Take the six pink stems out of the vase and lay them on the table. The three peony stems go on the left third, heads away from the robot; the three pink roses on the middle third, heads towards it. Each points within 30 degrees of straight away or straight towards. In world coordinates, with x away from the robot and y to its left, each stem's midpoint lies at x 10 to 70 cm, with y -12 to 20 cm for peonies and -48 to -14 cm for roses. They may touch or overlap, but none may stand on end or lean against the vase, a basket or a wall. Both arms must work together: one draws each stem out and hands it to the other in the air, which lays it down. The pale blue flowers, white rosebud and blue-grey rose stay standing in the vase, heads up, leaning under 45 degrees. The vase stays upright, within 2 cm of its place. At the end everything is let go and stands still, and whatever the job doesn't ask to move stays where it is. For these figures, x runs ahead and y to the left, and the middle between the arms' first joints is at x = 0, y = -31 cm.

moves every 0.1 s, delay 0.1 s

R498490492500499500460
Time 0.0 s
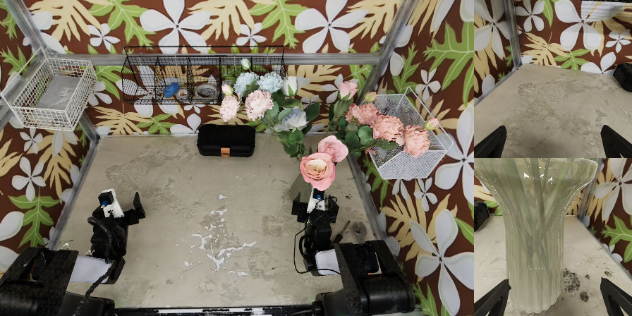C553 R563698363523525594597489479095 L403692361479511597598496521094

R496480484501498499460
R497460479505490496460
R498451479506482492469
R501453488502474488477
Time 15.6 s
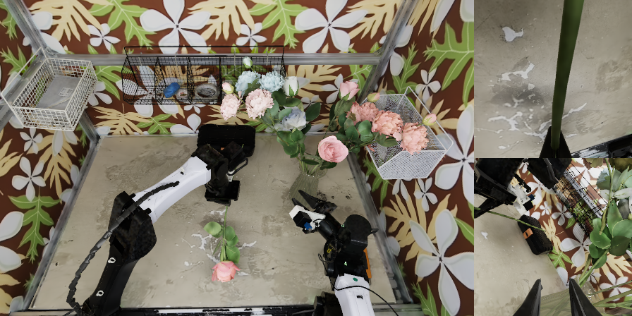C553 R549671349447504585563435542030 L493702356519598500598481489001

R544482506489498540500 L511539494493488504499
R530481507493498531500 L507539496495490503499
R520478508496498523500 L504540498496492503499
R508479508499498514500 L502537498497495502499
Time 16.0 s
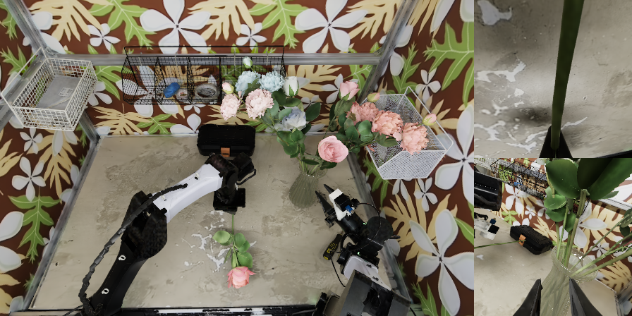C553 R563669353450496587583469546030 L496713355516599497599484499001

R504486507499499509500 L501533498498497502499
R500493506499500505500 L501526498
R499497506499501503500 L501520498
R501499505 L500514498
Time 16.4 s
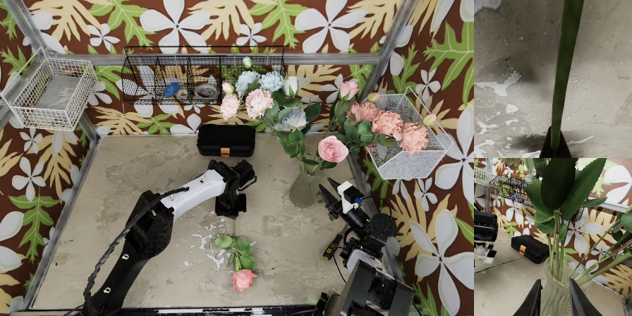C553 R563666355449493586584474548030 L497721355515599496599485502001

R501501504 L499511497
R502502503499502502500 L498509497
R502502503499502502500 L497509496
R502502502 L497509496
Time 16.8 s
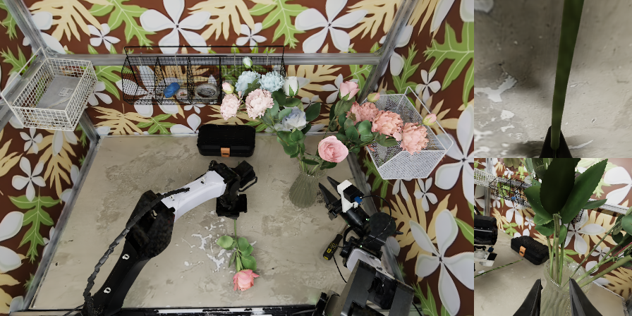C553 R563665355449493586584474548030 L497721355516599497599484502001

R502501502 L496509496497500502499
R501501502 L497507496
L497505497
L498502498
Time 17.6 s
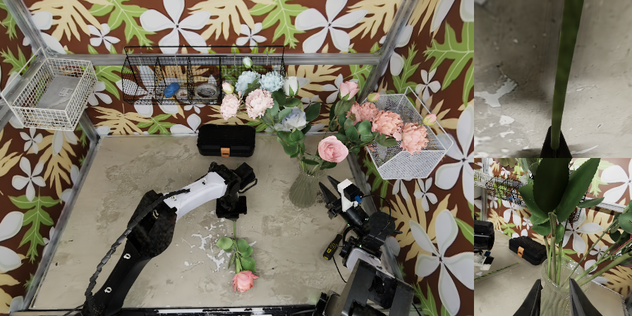C553 R563665356451493587585475546030 L497724355514599495599486502001

hold
hold
hold
hold
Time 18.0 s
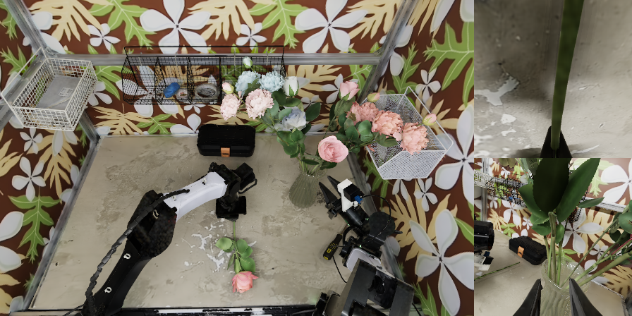C553 R563665356451493587585475546030 L496724354514599495599486502001

R495500506 L500499500500500499535
R491499512 L500499500501500499535
R488497518 L500491501501500499523
R490494521 L500482503
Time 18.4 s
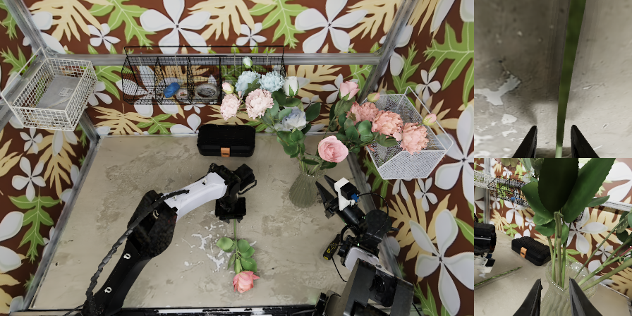C553 R560666358449493586584477549030 L495725353513599493599487502034

R494493520501503498500 L500465505
R497495517501503498500 L500451506502500498500
R499496514501503499500 L501445506503500497500
R500497511 L498448504502500498500
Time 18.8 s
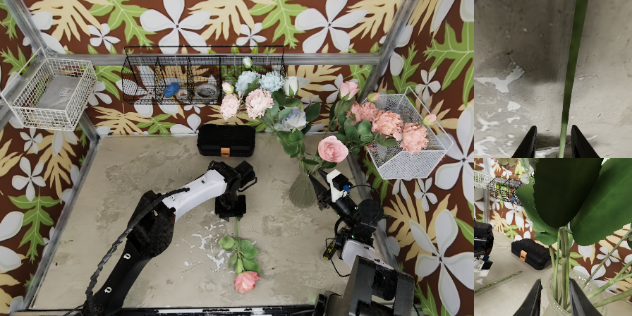C553 R557665363449494586584477549030 L497716355514599495599486502034

R500496507 L494465500
R502495504502502498500 L494476499
R502494503502501498500 L495486500
R501494502502501498500 L496488502
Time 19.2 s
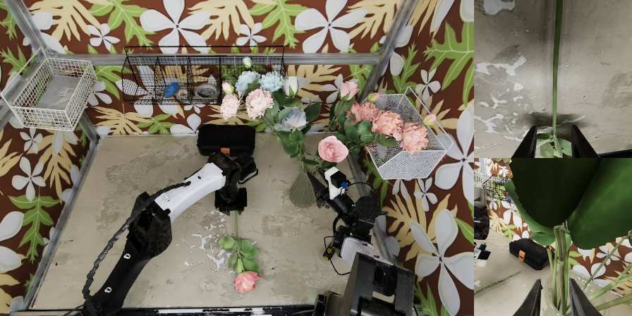C553 R557665365450495587585478548030 L496710354513599493599487503034

R501494502503500498500 L498488504
R500495501502500498500 L499488505503500498500
R500497500 L500489505503500498500
R500498500 L501489504503500498500
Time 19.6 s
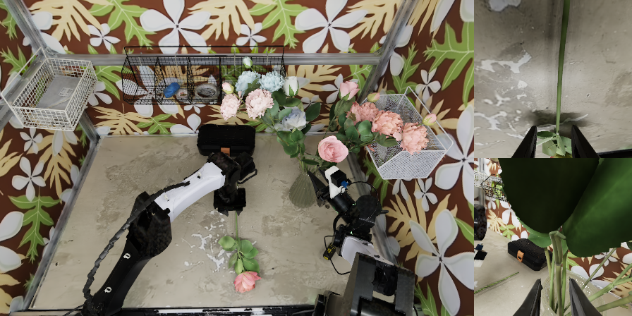C553 R557664365451494587585477547030 L495710354512599493599488503034

L502490503503500498500
L501491502502500498500
L501493502
L501496501
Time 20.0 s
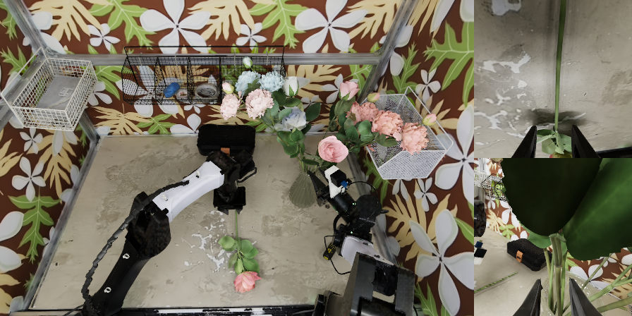C553 R557664365451494587585476547030 L495708354514599495599486502034

hold
hold
hold
R500499499500500500470 L500501500500500500529
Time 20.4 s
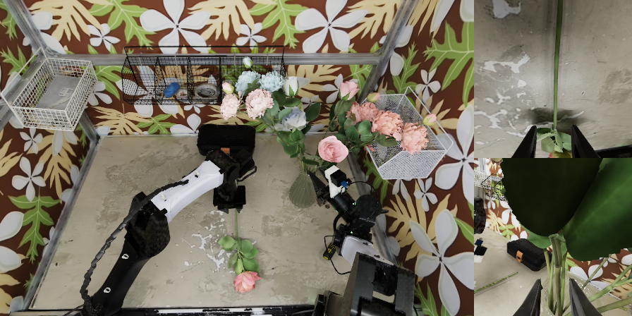C553 R557664365451494587585476547030 L495707355514599495599486502034

R500499500500500500470 L500501500500500500529
R500499500500500500488 L500501500500500500516
hold
R498494498 L499498500500500499500
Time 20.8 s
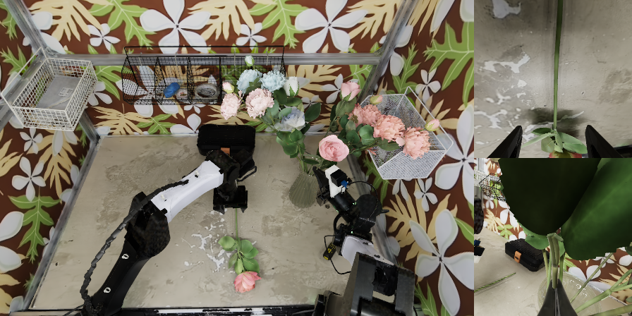C553 R557664366451493587585475546001 L495707355514599495599486502063

R496487497499500500500 L499495500499499498500
R491470494500500498500 L497487500498498495500
R485457492500499497500 L496480500497497492500
R481449490499499496500 L494472499496495488500
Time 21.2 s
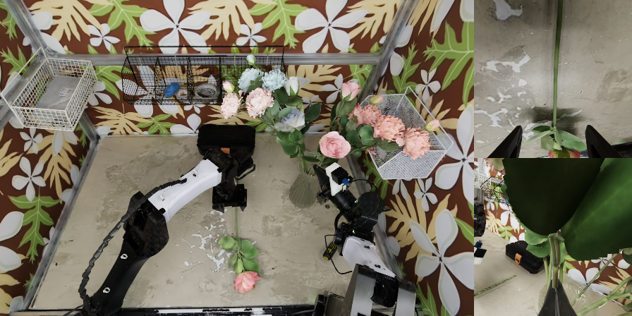C553 R555655364450492586584472546001 L494704355518598495598482504063

R481450491497500496500 L494467497495495486500
R482457490494502496500 L495465497494494485500
R480459488494502495500 L497466497493494484500
R478460482495501494500 L498468495492494484500
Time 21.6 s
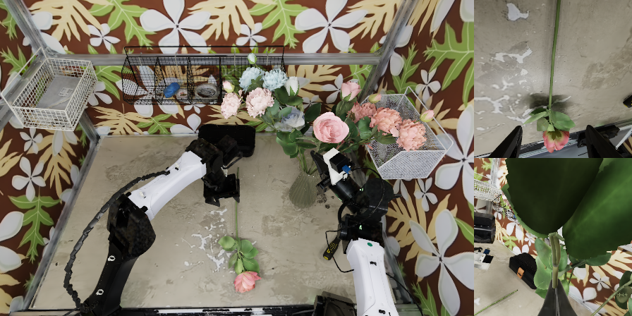C553 R547634359447493584581466548001 L491692357532594495594468510063

R477461479496500493500 L497468494491494483500
R478466475496500492500 L498466494491494483500
R479469474496499491500 L498465494490494483500
R481474473497498490500 L498468493491495484500
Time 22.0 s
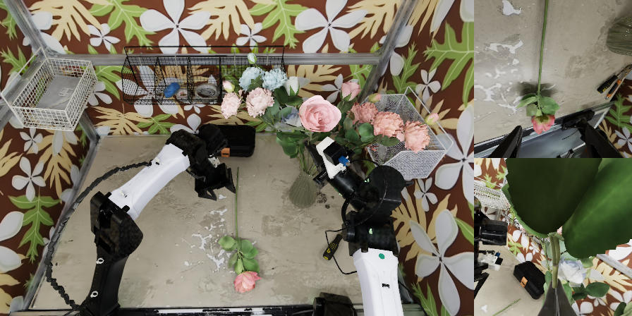C553 R538616349442494581575457550001 L489680357548588494587454518063

R482477473499498489500 L500472493491495486500
R485486478498498490500 L501478493492496489500
R488492483498499491500 L502484493493497491500
R495501493497501494500 L503492494494499494500
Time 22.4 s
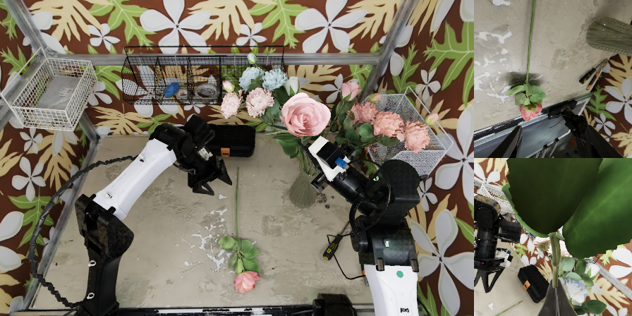C553 R532605340437497577567448553001 L487673356558581492580445524063

R500506500497502496500 L504496495495499496500
R503508504497503498500 L504499496496500497500
R503504503499503499500 L503500497496500498500
R503502503 L503500497496500498500
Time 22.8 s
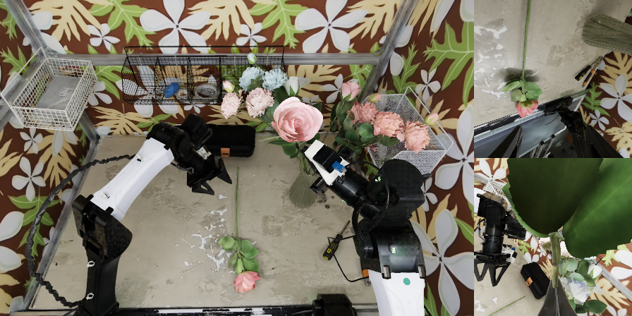C553 R531606338437500578566448554001 L487671356559580491579444525063

R502501503 L503501497497500499500
R501501503 L503501499
R501501502 L502501500
L502501500
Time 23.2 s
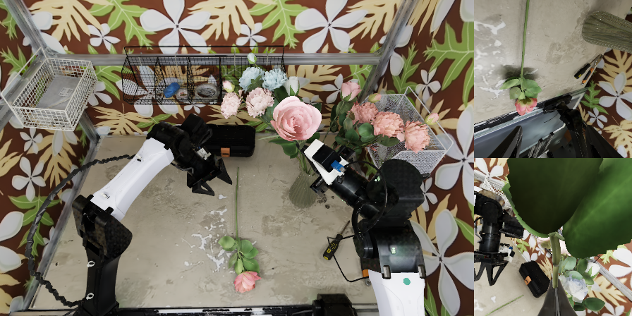C553 R532606339438500579567447552001 L488671355560579490578444526063

L502502501
L501503501
L501504501
L501505500
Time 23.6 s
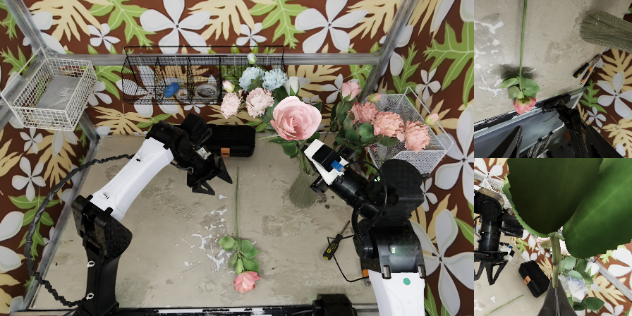C553 R532606339439500579567447552001 L488670355561579490578443526063

L501505501
R484510497501495498500 L501501503499500497500
R468518494502491495500 L501497505499500495500
R447531491505486492500 L499488506499500490500
R439536491508485490500 L496480508500499487500
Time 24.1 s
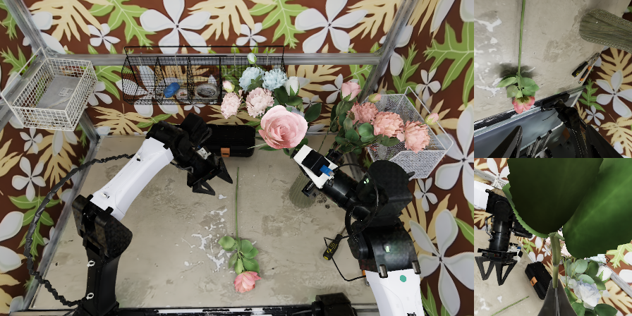C553 R522613337430504571558446560001 L488670355563577489576441528063

R436539495512484488500 L491471506501500484500
R438537500516484488500 L487462503502501482500
R438536508521482488500 L481454495503502481500
R435541514524480487500 L475447489504502481500
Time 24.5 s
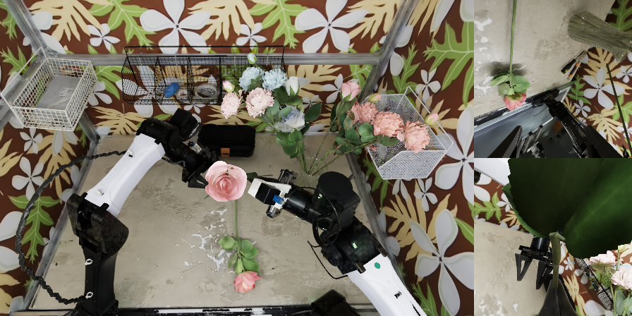C553 R500629334416508553535434566001 L484664359573567489566432532063

R438538515526478488500 L473446482504502483500
R441530511528476490500 L473449479504503485500
R455513504526478494500 L483464479502503489500
R466502499523481497500 L493476481502504492500
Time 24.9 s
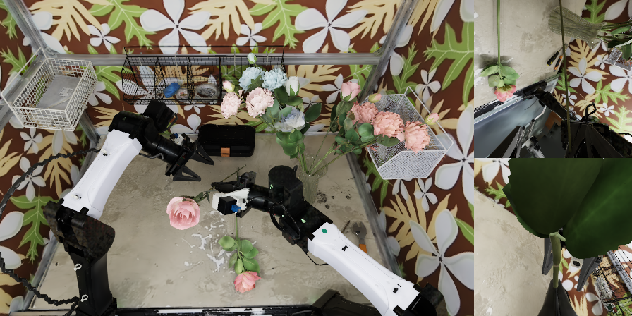C553 R482647341409516538511420559001 L476651357582557491556423531063

R480490495517487500500 L509490483502503494500
R488482494513491503500 L520500484503503496500
R493481494508493504500 L525504487503502496500
R494484495505495503500 L529503492505501496500
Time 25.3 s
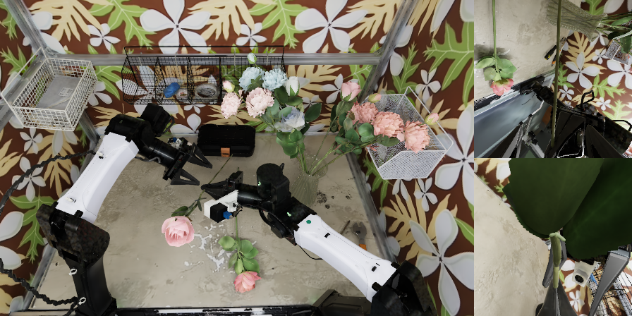C553 R478648341406513532505414550001 L479653352583554487555423532063

R495487496504495502500 L519497498506500496500
R495488497503496502500 L509492501507499497500
R496492497502497502500 L503488502507499497500
R497497498 L501489499506499498500
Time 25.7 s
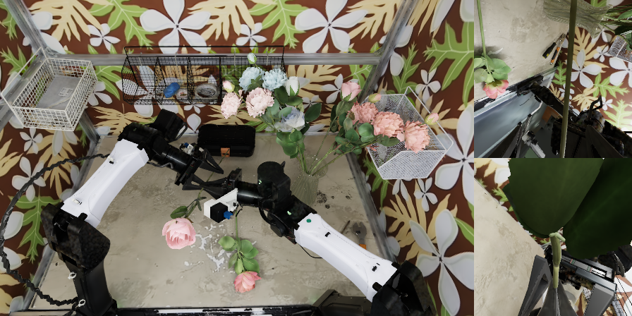C553 R477645341405510530506412547001 L484655352584553487554422532063

R498501499 L499489498506499499500
L499490498506499499500
L498491498505500499500
L499496499503500500500
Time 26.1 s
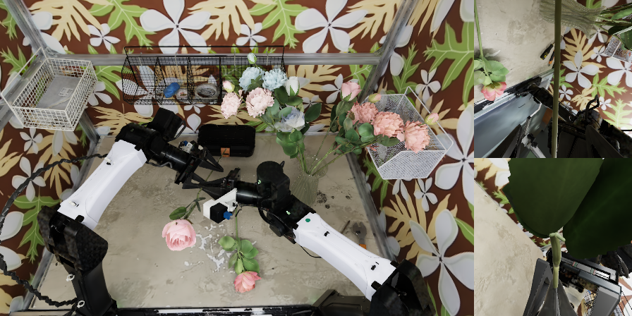C553 R476645340405509529505412547001 L484652352585552490553420529063

hold
L501504501
L501503500
L501503500
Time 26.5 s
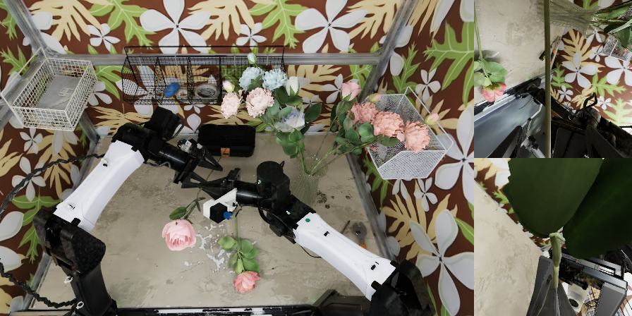C553 R476645340405509529505412547001 L484652352585553491553420528063

L501502500
hold
hold
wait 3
L499503500500500500460
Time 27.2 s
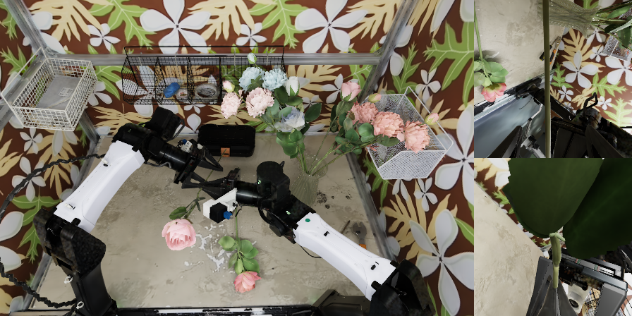C553 R476645340405509529506412547001 L484652352585553491553420528063

L498505499500500500460
L498505499500500500460
L498501500501500499475
L498496500502500499486
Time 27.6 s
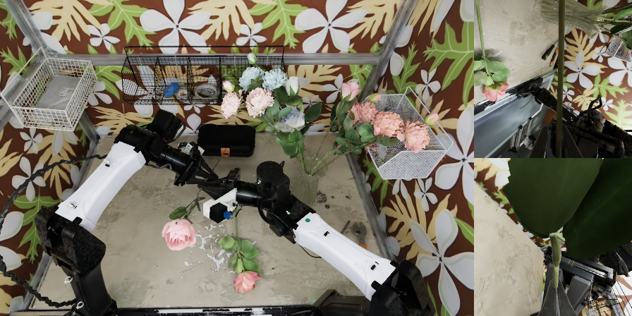C553 R476645340405510528505412548001 L484654351584553489553421529002

L498496500
L498496500
L498496500
L498496500
L498497500
L499497499
L499497499
L499497499
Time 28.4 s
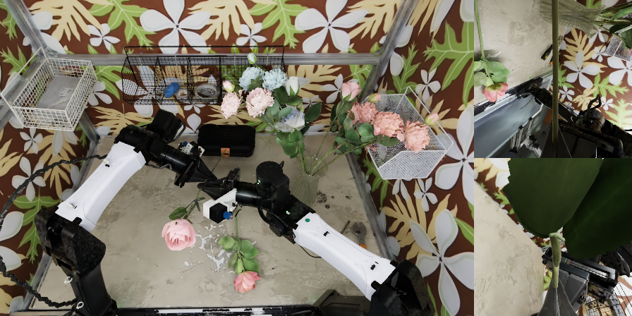C553 R476645340405509528505412547001 L484654351584553490553420528000

L499498499
hold
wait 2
R501501499499500499524
R501501499499500499524
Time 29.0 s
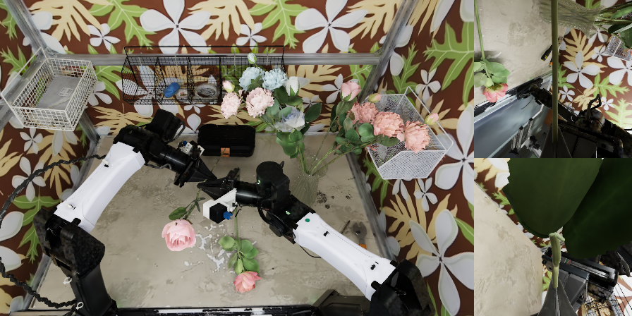C553 R476645340404509528506412547007 L484654351584553490554420527000

R501501499499500499517
hold
L501502500
L501502500
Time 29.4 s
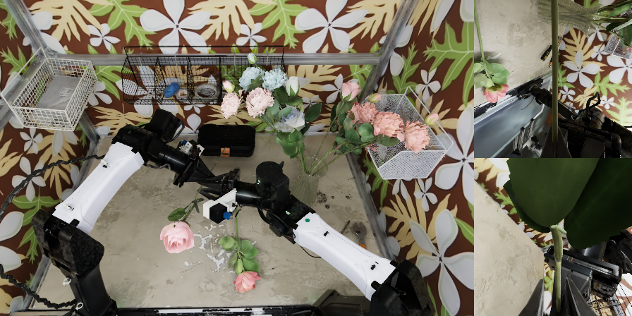C553 R476645340405510528505412548024 L484653351584553491553419526000

R507498498 L501502500
R514497497 L501503500
R529497496501504502500 L501507501499500502500
R541501496500508503500 L501512502500500504500
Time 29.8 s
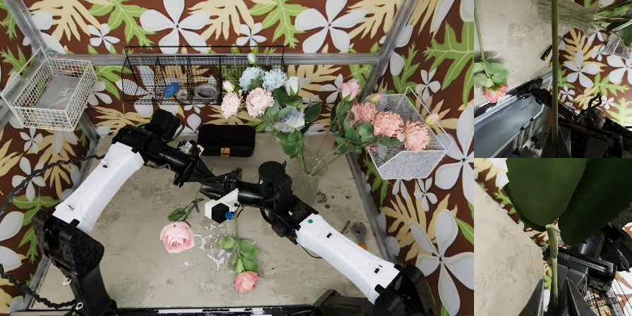C553 R480643340405509531507412547024 L484653351584553491553420527000

R546508505498520507500 L500525506504501510500
R545508515497529511500 L499539510507501517500
R540509527496538515500 L499556514510502524500
R539506538497545517500 L499569517512502530500
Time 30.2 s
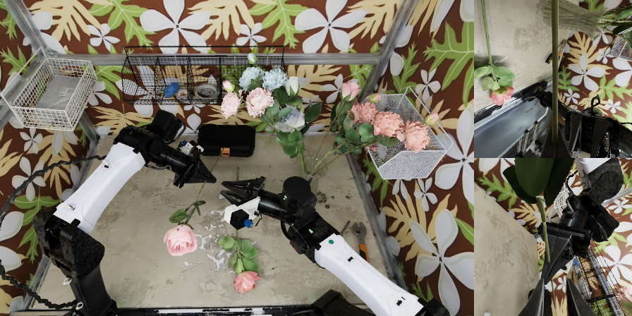C553 R494647340414504551523414545024 L484658352579561493561424522000

R543502542498549519500 L496581521515502536500
R548499541500550520500 L494586524518503539500
R557497540501552521500 L492585528521503541500
R561497538502553522500 L491583531523503542500
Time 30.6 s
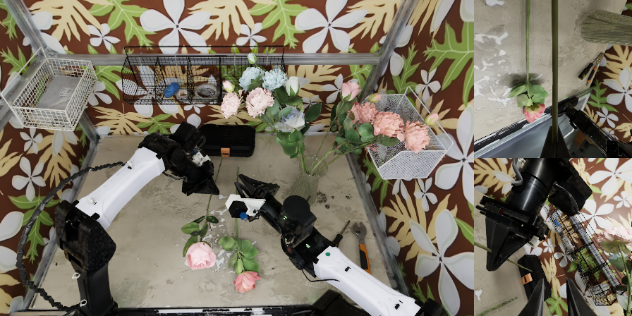C553 R504651350445496584551419530024 L484680354555584497583446512000

R561501534501553522500 L490575532523503540500
R561503530501552522500 L489568532522503538500
R561502526502551522500 L488565530520502533500
R560500525503551522500 L488565527518501530500
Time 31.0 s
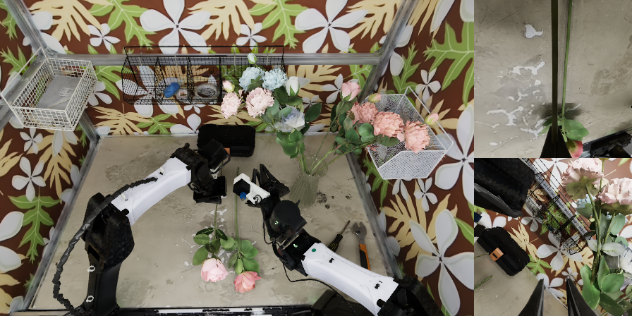C553 R518655360492494600569428501024 L484701359524597510597476501000

R549493521505541519500 L489560523515501524500
R540488518506532517500 L491554520512501519500
R529489512506520513500 L492542517510500513500
R521492511505513510500 L494533515508500509500
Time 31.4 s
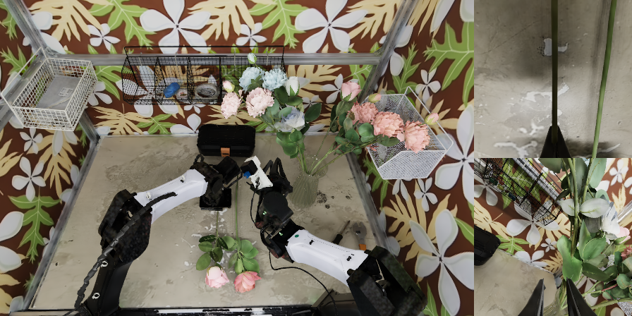C553 R528654367527493596573437475024 L482716362506598517600494498000

R512496509503507507500 L495526513507500507500
R507498508502504505500 L497523510506500506500
R503498507502502504500 L496520508504500506500
R501500505501502502500 L496517506503500506500
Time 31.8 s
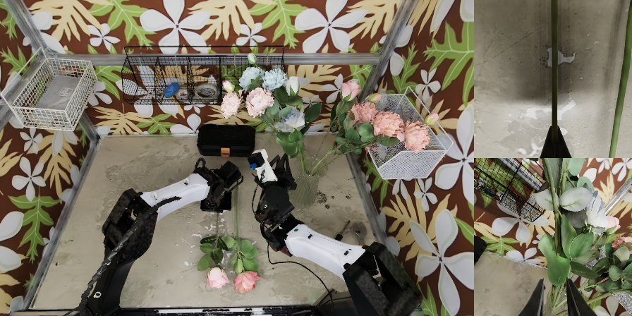C553 R531653369533493594574441469024 L482720364505598521600495498000

R500501505 L495514505503500506500
R500501504 L495512504503500506500
R499501504 L495512504502501506500
R500501503 L495512504502501506500
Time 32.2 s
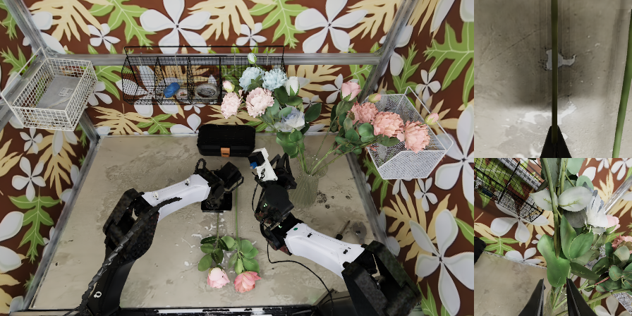C553 R531653369534493594574440469024 L482721364505597522600496498000

R501499502 L495511503502500505500
R501498501 L497506503501500504500
R501497500 L498501502
hold
